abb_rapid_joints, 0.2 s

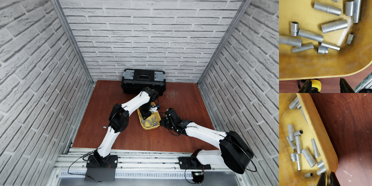R joints 37 76 35 -11 -1 54, 263 -107 71, 47 37 -80, -17 -85 -49, 7. L joints -43 131 122 -91 1 29, 293 32 105, -15 11 -98, -94 -33 10, 42. Camera -113 66 891, 63 0 -78, 1 -100 1
T_ROB_R: MoveAbsJ [37.1,76.3,35.2,-11.4,-0.8,54.4], vmax, fine, tool0;
T_ROB_R: g_MoveTo 7.5;
T_ROB_L: MoveAbsJ [-42.6,130.8,121.6,-91.0,0.9,28.6], vmax, fine, tool0;
T_ROB_L: g_MoveTo 42.1;

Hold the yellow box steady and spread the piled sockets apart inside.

T_ROB_R: MoveAbsJ [37.2,76.6,35.6,-12.3,-0.6,54.9], vmax, fine, tool0;
T_ROB_R: g_MoveTo 2.8;
T_ROB_L: MoveAbsJ [-43.4,129.3,119.9,-87.2,2.8,1.7], vmax, fine, tool0;
T_ROB_L: g_MoveTo 41.6;
